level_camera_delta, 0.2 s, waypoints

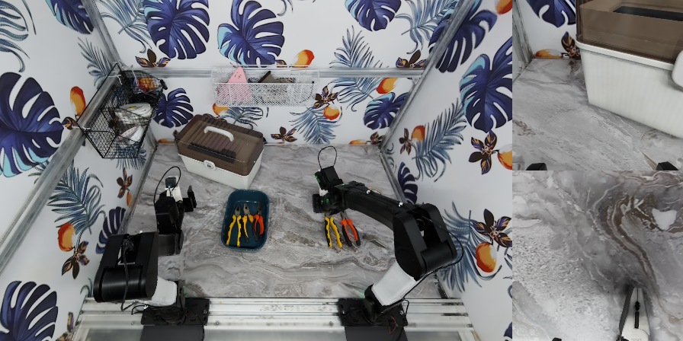R 258 820 484, 0 93 37, 100 -1 2, 33. L -275 749 514, -9 23 97, 100 0 9, 63. Camera 882, 0 78 63, 100 -1 0

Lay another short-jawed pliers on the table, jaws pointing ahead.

R435473489497505504499 L500500500500500500501
